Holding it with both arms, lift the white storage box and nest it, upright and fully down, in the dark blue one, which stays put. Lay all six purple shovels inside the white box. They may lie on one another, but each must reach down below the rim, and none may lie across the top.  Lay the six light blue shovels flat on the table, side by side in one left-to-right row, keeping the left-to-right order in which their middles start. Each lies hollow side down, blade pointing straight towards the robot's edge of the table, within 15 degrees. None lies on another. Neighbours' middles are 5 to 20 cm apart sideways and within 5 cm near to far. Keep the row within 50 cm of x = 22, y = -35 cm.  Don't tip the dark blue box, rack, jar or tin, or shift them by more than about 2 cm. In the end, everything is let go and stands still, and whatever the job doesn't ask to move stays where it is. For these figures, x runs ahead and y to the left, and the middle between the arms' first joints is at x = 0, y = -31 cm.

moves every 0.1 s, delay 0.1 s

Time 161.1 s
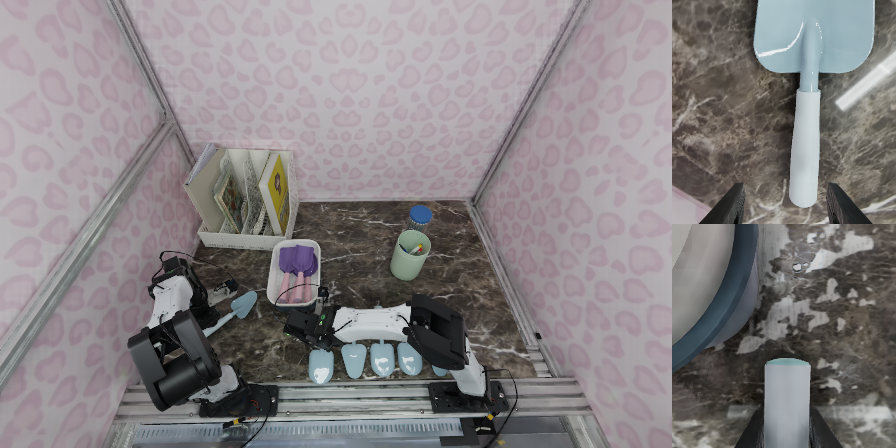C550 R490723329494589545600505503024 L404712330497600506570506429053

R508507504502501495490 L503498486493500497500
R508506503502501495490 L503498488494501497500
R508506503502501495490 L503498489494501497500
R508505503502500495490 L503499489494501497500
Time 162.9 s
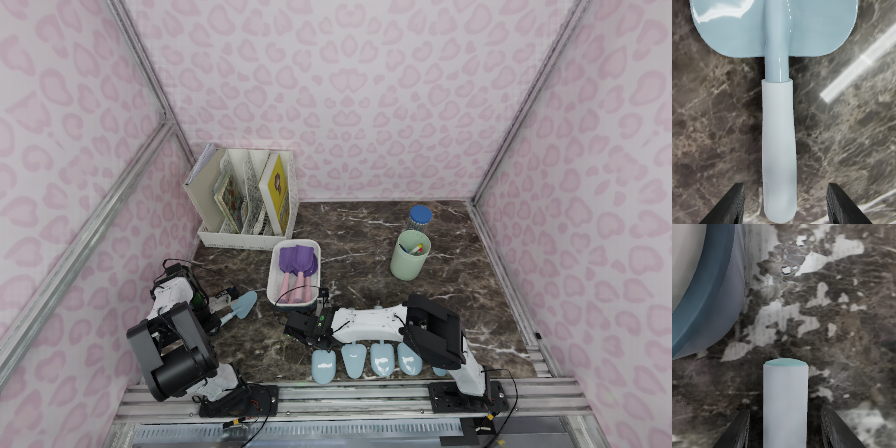C550 R492725330498588547600500503046 L405721325501600496570496428053

R499469488 L497520506504500502500
R498461487 L498513505503500502485
R495452488500501504500 L500510503502500501485
R490445495502494508500 L501507501501500500460
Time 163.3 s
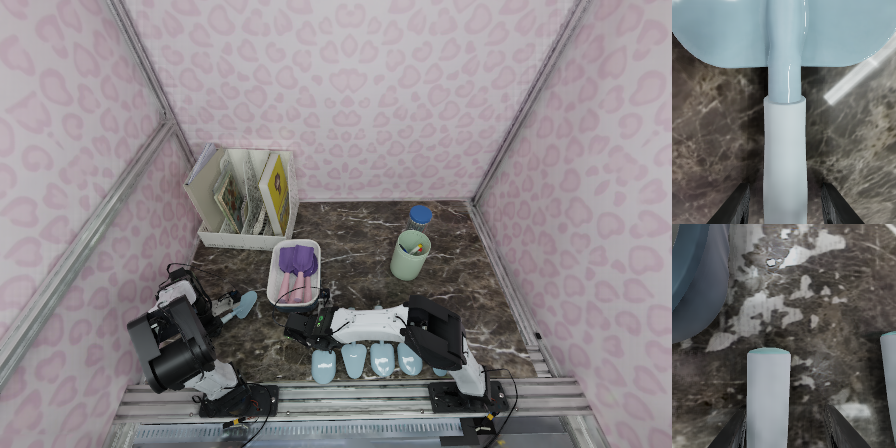C550 R494721328503589546600495504047 L404725326499600499570500428039

R489443502504488511500 L502505499501500500462
R489444507505482512500 L503503498500500500478
R490448510505479512500 L503502498500500500478
R488451513505477512500 L503489497500500500478
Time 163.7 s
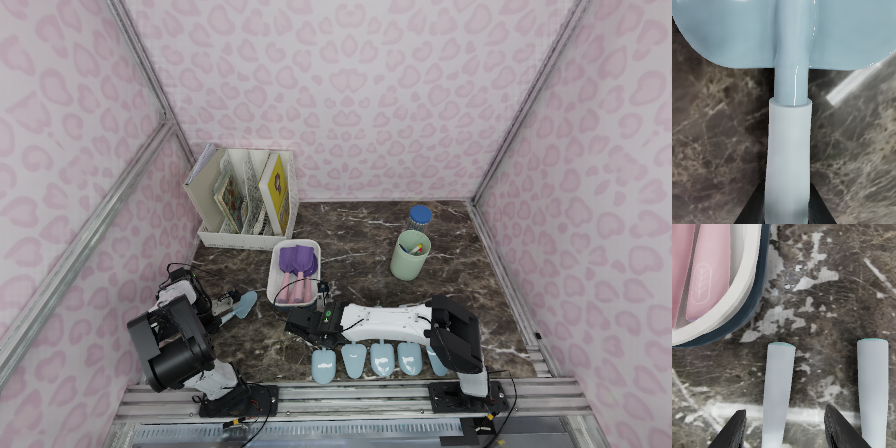C550 R493708329492587548599500517047 L404725327499600499570500428024

R487452514505476512500 L503476497
R485450513505475513500 L506465506507500495490
R484449512505474514500 L508459517515499491490
R485448512506474515500 L518463524520499486490
